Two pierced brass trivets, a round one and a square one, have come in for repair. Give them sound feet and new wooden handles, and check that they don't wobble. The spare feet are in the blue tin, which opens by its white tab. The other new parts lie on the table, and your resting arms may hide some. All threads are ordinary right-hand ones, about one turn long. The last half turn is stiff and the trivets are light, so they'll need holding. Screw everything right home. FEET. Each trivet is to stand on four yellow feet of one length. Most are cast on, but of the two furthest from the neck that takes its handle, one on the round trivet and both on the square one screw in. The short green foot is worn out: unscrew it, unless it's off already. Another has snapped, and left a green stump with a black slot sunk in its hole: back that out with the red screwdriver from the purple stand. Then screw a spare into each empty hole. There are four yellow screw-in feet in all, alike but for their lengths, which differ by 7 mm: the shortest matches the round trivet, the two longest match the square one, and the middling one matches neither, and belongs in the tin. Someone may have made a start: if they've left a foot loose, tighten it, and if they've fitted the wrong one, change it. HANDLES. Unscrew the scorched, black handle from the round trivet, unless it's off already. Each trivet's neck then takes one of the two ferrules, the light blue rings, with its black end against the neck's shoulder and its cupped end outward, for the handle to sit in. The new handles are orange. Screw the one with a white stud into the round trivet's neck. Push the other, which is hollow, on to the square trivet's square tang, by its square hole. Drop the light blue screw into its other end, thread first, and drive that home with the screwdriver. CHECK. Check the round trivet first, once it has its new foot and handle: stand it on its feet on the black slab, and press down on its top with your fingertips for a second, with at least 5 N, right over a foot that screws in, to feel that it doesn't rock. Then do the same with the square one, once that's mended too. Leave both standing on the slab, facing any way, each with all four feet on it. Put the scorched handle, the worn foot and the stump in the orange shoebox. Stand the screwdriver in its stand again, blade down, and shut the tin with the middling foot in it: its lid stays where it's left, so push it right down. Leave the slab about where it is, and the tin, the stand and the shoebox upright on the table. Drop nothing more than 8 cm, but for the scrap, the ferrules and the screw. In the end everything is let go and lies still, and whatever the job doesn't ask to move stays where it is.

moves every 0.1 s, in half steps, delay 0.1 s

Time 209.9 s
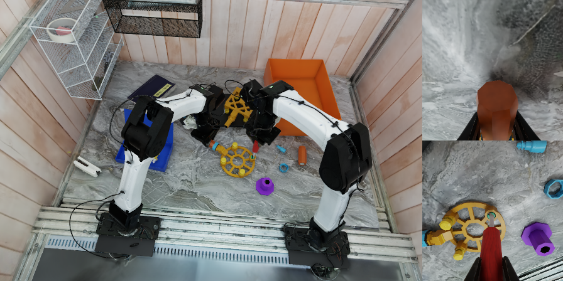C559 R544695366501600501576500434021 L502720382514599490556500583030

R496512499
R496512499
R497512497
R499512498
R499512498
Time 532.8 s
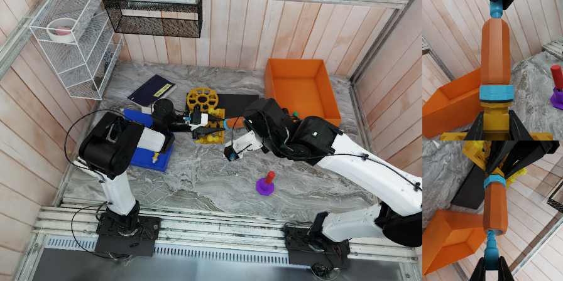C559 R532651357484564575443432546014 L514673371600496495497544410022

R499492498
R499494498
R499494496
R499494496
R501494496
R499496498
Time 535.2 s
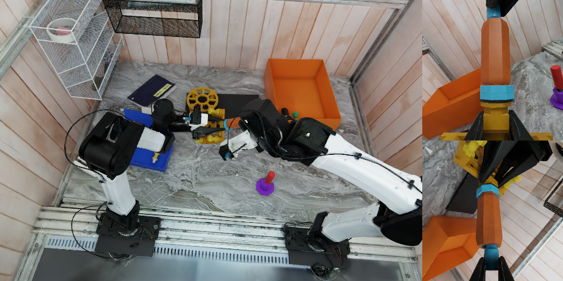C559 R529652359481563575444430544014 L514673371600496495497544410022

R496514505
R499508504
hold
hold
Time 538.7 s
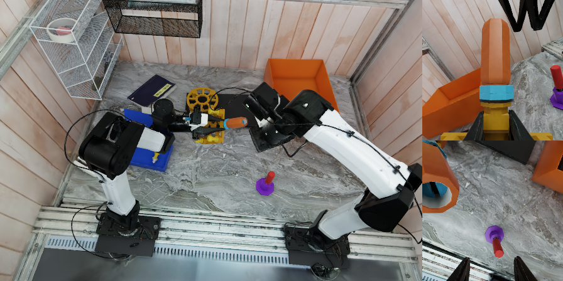C559 R541664349496595531597496523045 L514673371600496495497544410022

R515528471458614521500
R517528470459616519500
R515526471462616516500
R517526472463616514500
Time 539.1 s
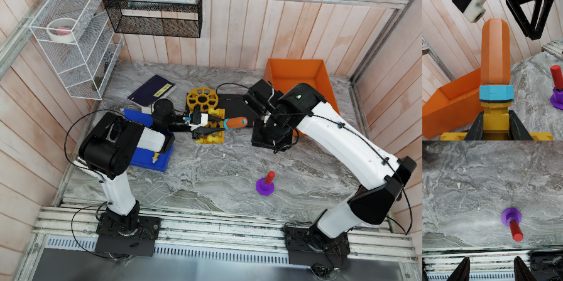C559 R543668347498599516595507469045 L514673371600496495497544410022

R523544465464604508500
R531564457464590502500
R541586447470560495500
R542584448484536499500
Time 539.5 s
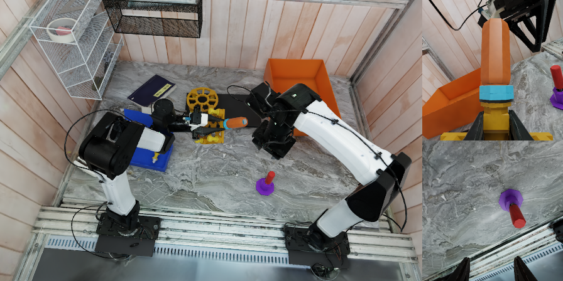C559 R547678343501600501572500430045 L514673371600496495497544410022

R532558462495520503500
R521536477499512504500
R506514493501508504500
R504508495
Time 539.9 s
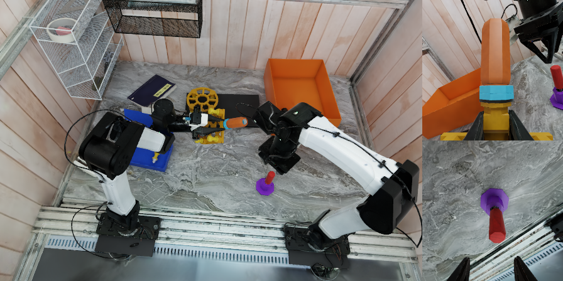C559 R551686339500600501567501426045 L514673371600496495497544410022

R504502493
R507498490494504498500
R510498488493504496500
R510498486493504496500
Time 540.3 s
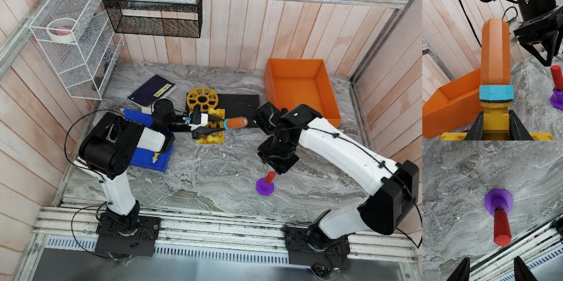C559 R550686339498600502567502425045 L514673371600496495497544410022

R510498486493502496500
R508498488495502496500
R507498492
R504498495
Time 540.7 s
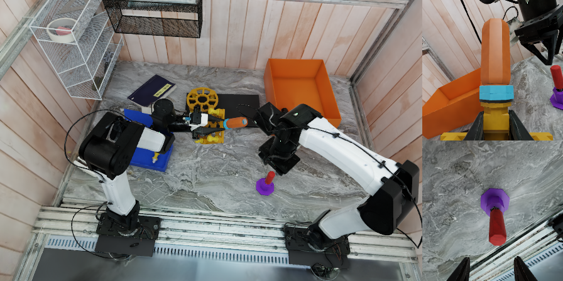C559 R552686338500600499566500425045 L514673371600496495497544410022

hold
hold
hold
hold
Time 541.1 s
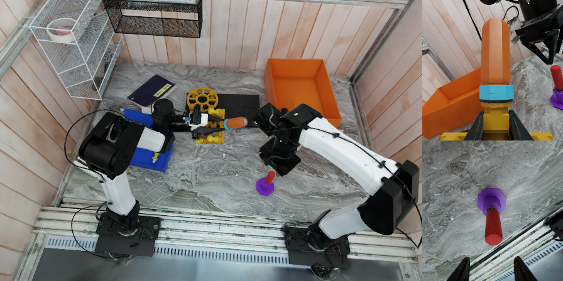C559 R552686337500600499565499424045 L514673371600496495497544410022

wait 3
R499512502
R501524502501502502500
R503544503
R505560506501504502500
R500560508
R495552511503502505500
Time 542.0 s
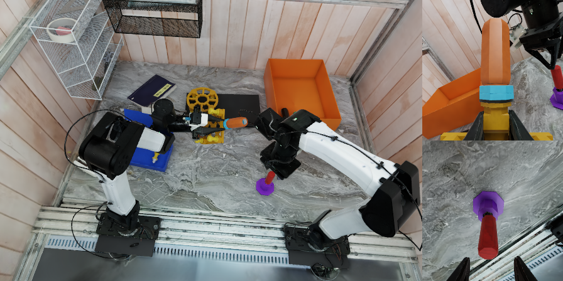C559 R554693336501600497564497423045 L514673371600496495497544410022

R492536512505502506500
R493528510505502504500
R495518509
R496514505
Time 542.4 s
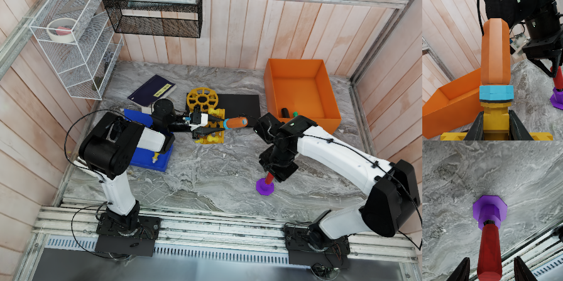C559 R553697337499600499564500423045 L514673371600496495497544410022

R499510504
R499510502
R500510500500500500494
R500510500500500500494
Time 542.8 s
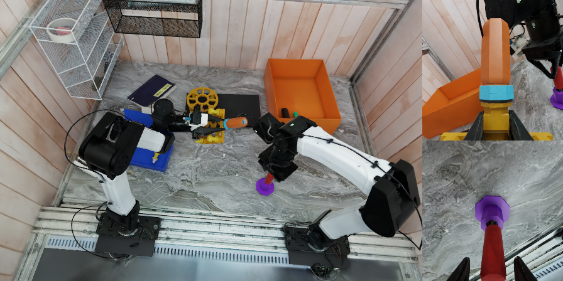C559 R553697338499600500564500423043 L514673371600496495497544410022

R500508500500500500488
R499506502500500500488
R499504502500500500488
R500502500500500500488
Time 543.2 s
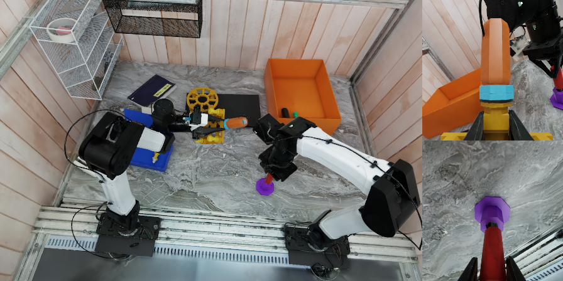C559 R553698338499600500564501423026 L514673371600496495497544410022

R502502501498500499488
R502502499498500499488
R502500499498500499494
R502502499498500499494
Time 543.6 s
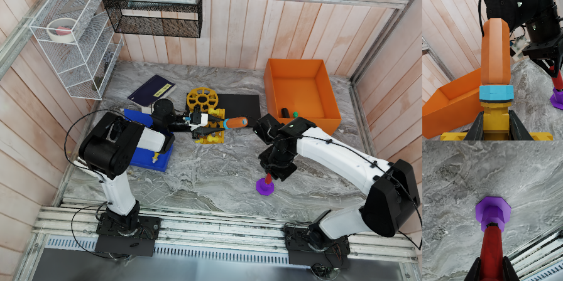C559 R553698338498600500563501423022 L514673371600496495497544410022

R501502498498500499494
R501500498498500499504
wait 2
R501472498
R502444499
R502418499
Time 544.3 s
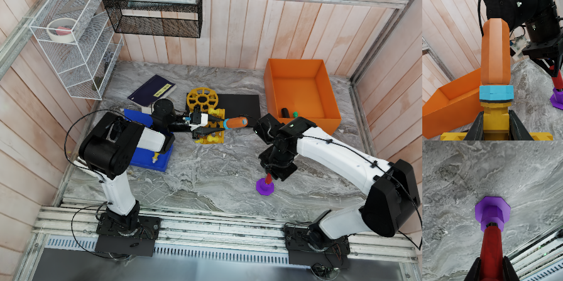C559 R553696338498600499563501423022 L514673371600496495497544410022

R502406499
R504406493
R505408491
R507424490495498496500
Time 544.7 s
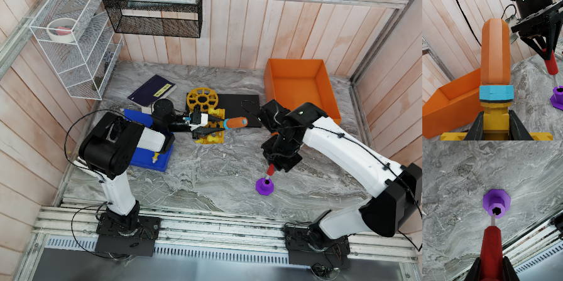C559 R552681340496600502563504422022 L514673371600496495497544410022

R508440486493498494500
R507452490498470499500
R504458493505442504500
R499456498512416508500
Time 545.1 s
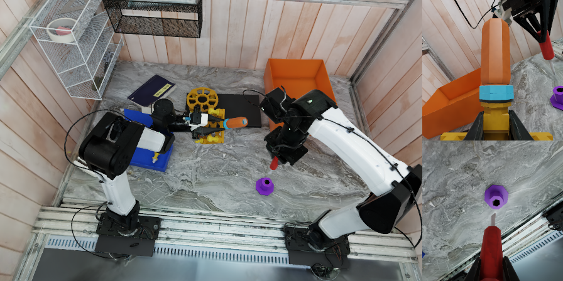C559 R552673339496600501570503428022 L514673371600496495497544410022

R495450503519400514500
R492440506525390516500
R491436508531384515500
R488438507534382512500
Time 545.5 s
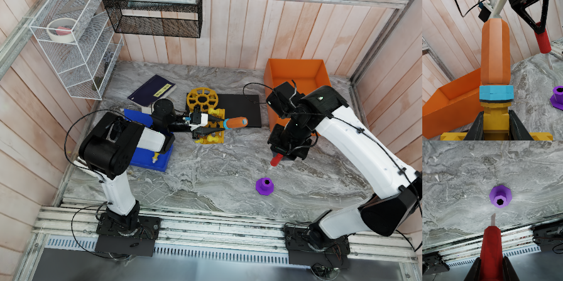C559 R552667340489599505594512468022 L514673371600496495497544410022

R488440507538380511500
R487440509541380510500
R486438511545382509500
R484436512548382506500
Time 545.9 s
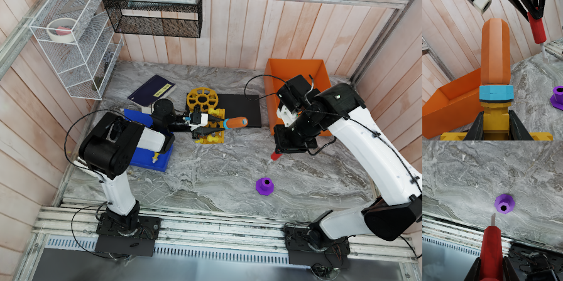C559 R552660341480597511596516524022 L514673371600496495497544410022

R482434511553382505500
R480434513556384502500
R480434513560384503500
R479432515563386500500
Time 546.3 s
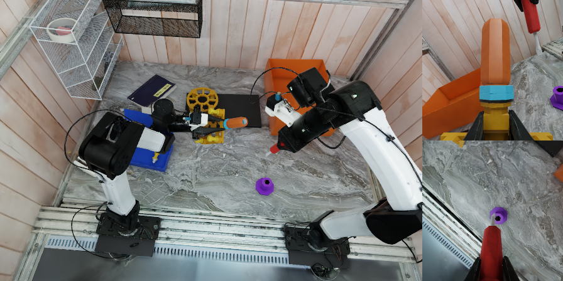C559 R551654341473595517569507572022 L514673371600496495497544410022

R478430517566388501500
R476428518570390498500
R476428518572390496500
R476428518574392495500
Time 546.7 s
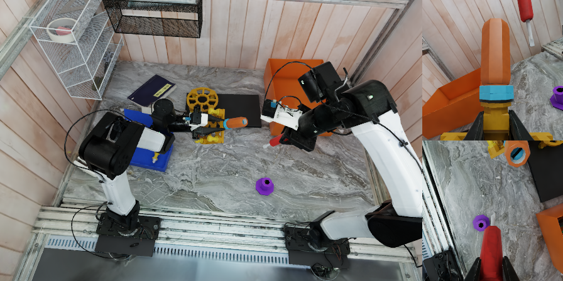C559 R550647343464590524524484596022 L514673371600496495497544410022

R476428518577396493500
R474428517578398492500
R472424517580400490500
R472426519583404489500
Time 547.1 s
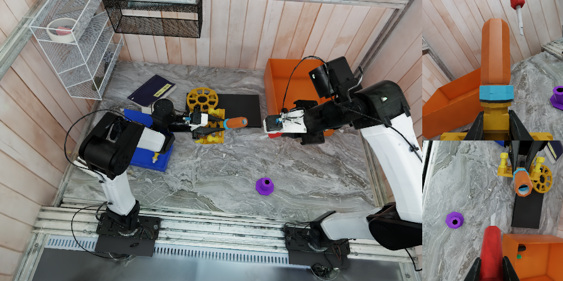C559 R549641345456585531477456587022 L514673371600496495497544410022

R472428517583408487500
R470436516570426489500
R470444518556444495500
R469458520539464501500
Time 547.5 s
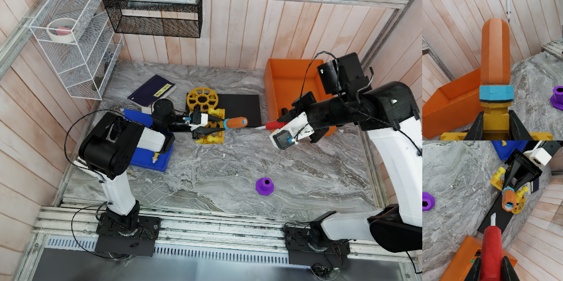C559 R547636347450579537445439557022 L514673371600496495497544410022

R469472520526478504500
R467486520519486506500
R463496520514490508500
R470498518510492507500
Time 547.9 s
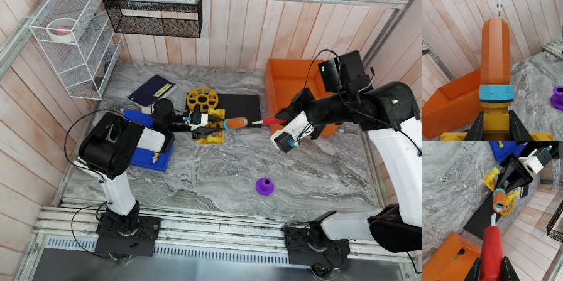C559 R545636348448577538441436549022 L514673371600496495497544410022

R477486514512494508500
R482478511512494508500
R483478509512494508500
R483480508510494507500
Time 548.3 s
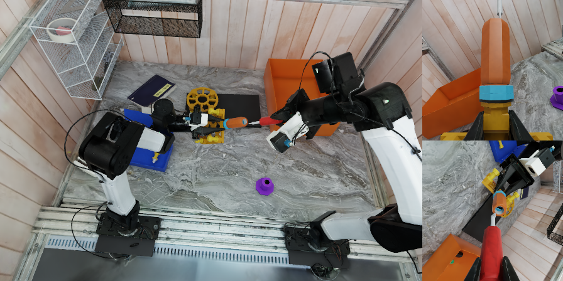C559 R544637349448576538441436548022 L514673371600496495497544410022

R483480508510496507500
R486484504508496507500
R489486503505496504500
R496490501
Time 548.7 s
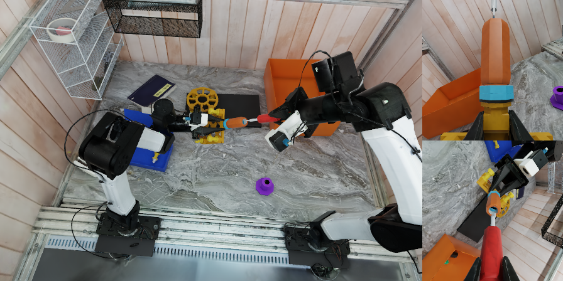C559 R542636350446574540441433545022 L514673371600496495497544410022

R497494497
R498494499
R498494499
R500496500
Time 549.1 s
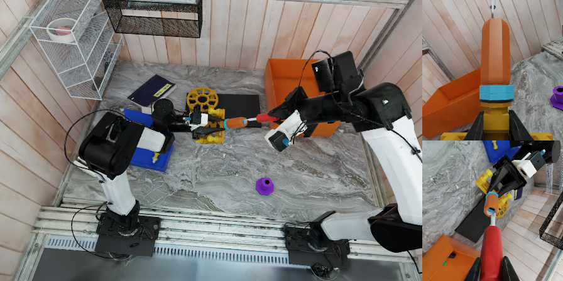C559 R542635350445573540441432544022 L514673371600496495497544410022

hold
hold
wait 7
R501506498473532519500
R502510499447564539500
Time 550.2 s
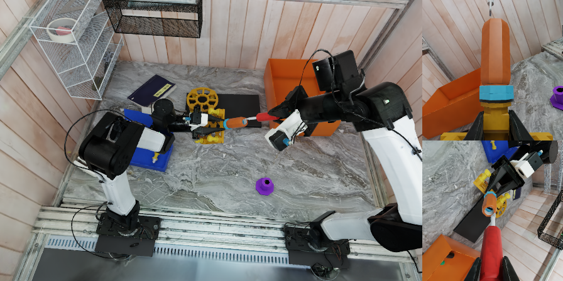C559 R542635350445573540443432546021 L514673371600496495497544410022

R503516497423592555500
R503520497412606564500
R501516496407614567500
R501508498408620571500
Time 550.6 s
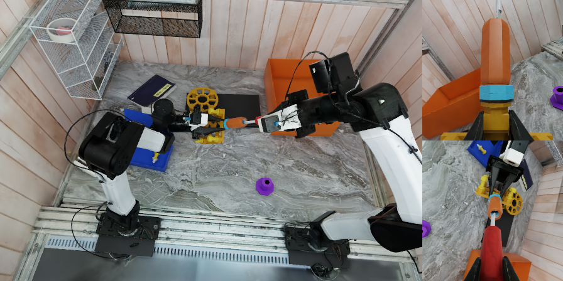C559 R541638349445575536488450586021 L514673371600496495497544410022

R500498500434588554500
R502496501461556534500
R501492502482530520500
R503494503492518512500
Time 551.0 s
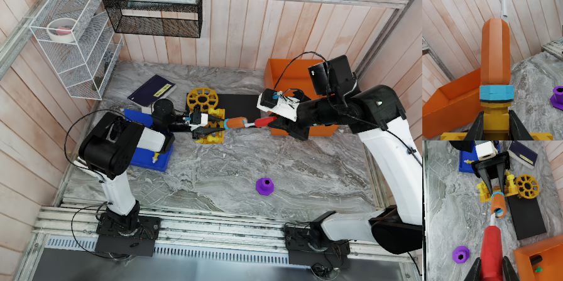C559 R541639349444575536527475593021 L514673371600496495497544410022

R503494503497512510500
R503494503500508506500
R501494502503506505500
R501496502
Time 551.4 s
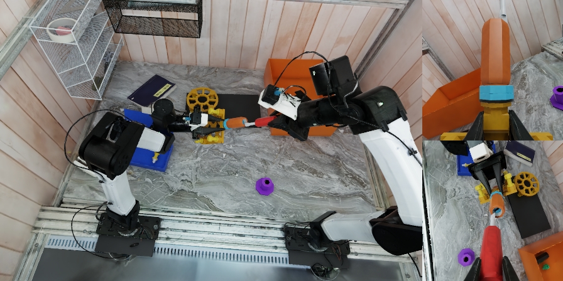C559 R541638349443574537532478592021 L514673371600496495497544410022

hold
hold
hold
hold
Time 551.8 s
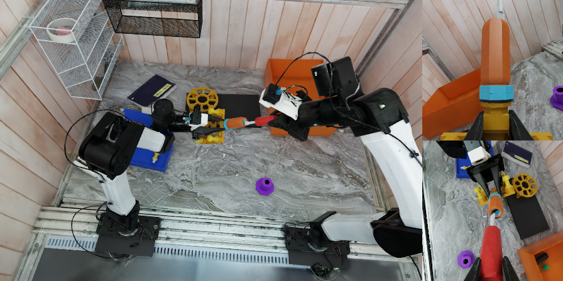C559 R541638349443573538533478592021 L514673371600496495497544410022

hold
R500500506499498498500
R501498511497498497500
R499498512
R498498506
R497500497497496497500
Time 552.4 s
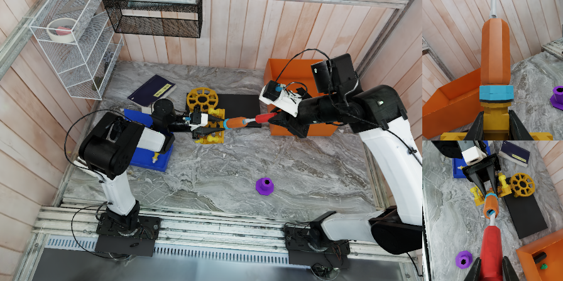C559 R541638352444573539534478591021 L514673371600496495497544410022

R495502496
R492506500
R492506500
R493506502
R495506503
R495506503
R495506503
R495506503
R496504501
hold
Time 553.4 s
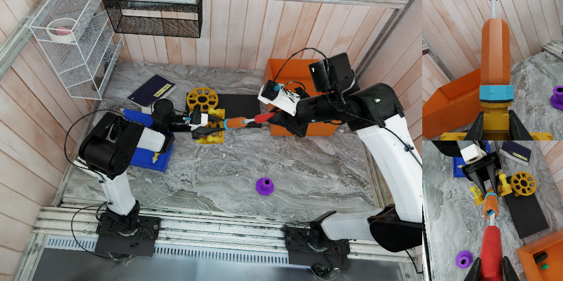C559 R541639352444574538534479592021 L514673371600496495497544410022

R499498496
R499496496
R499496496
R499498496
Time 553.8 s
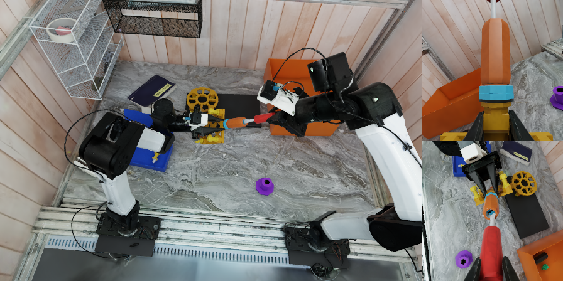C559 R541638352444574538533478592021 L514673371600496495497544410022

hold
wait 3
R498502499500500500506
R496502499
R494504500
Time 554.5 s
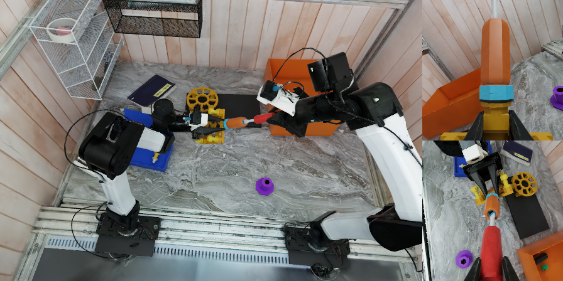C559 R540638352444574537532478592021 L514673371600496495497544410022

R493506502
R494508505
R494508507
R495510509
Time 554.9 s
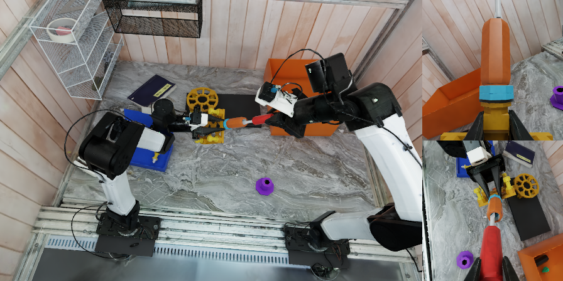C559 R539639351443574536531478593021 L514673371600496495497544410022

R493510508
R495514511
R495514511
R495516511
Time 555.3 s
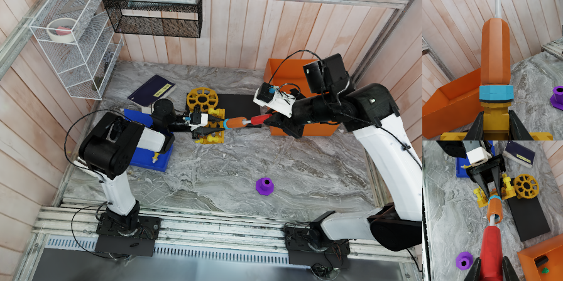C559 R539639351444574536531478593021 L514673371600496495497544410022

R495516511
R495514511
R495512509
R496512507
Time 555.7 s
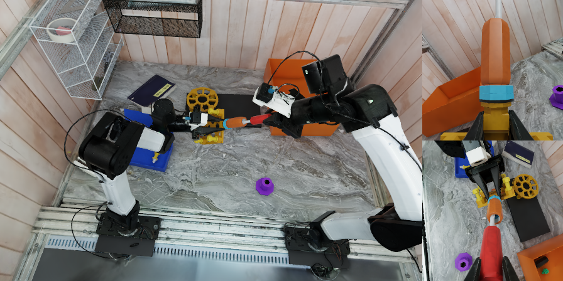C559 R538640352443574537531477592021 L514674371600497495497543410022

R496512507
R498512508
R498512508
R498510506 L503496497
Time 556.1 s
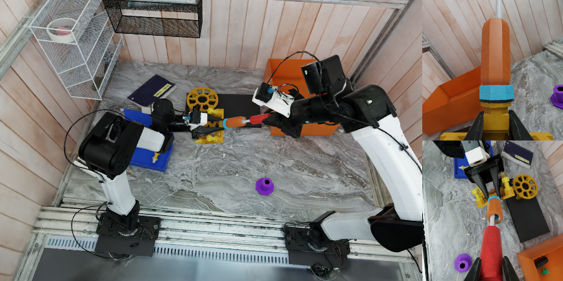C559 R538640353443573538532477592021 L513674372600497496498542409022

R499510504 L503496497
R499510502 L504496495
R500510500 L504496495
R500508500 L504496495
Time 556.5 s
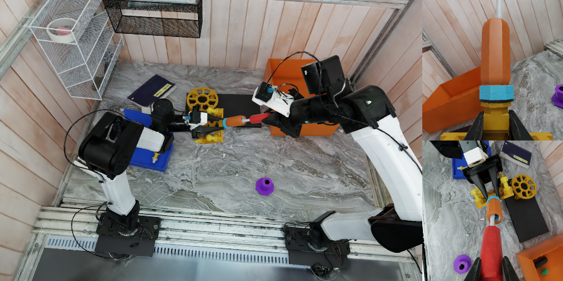C559 R538640353444573539533477592021 L513674372600497497499542409022

R498508499 L504496495
R498508499 L504496495
R500508500 L504496495
R500508500 L504496495
R498508499 L503496497
R498508499 L503496497
R500508500 L503496497
R500508500 L501496496
R498508499 L501494496
R498506499 L501494496
R502504499 L501494496
R507500498 L501494496
R508500500491506502500 L501494496
R510500501486514506500 L501494496
R511500505499498498500 L501496498
R511498505514480489500
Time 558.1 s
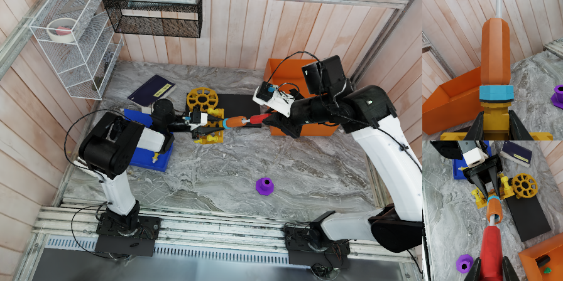C559 R538640352443573538535480592021 L514674372600497496498543410022

R510500507506492495500
R510500509493512504500
R510502509496506499500
R507504510507494492500
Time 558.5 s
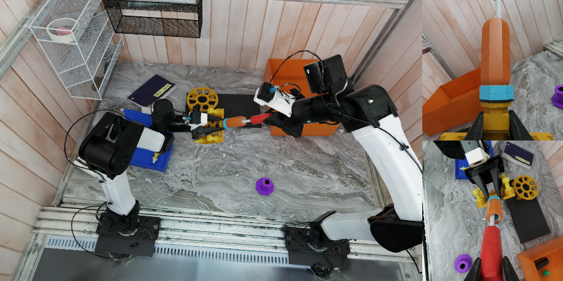C559 R539640353442573537532479592021 L514674372600496496498543410022

R504504507506496493500
R498508506501502496500
R500508508
R502508509
